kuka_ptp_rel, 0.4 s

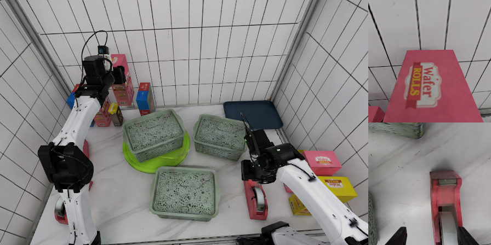R joints 14 64 56 -67 7 21, 215 -275 143, 26 -7 -96, -15 -99 3, 56. L joints -6 123 127 -17 -2 0, 641 251 351, 97 -6 -25, -6 -100 -1, 62. Camera -94 -15 818, 66 -2 -75, -6 -100 -2

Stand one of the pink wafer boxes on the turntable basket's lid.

R: PTP_REL {A1 -7.65, A2 0.46, A3 -0.59, A4 0.53, A5 -2.47, A6 -7.20}
R: GRIP(56.3)
L: PTP_REL {A1 -0.10, A2 0.11, A3 0.08, A4 0.27, A5 -0.10, A6 -0.05}
L: GRIP(51.5)
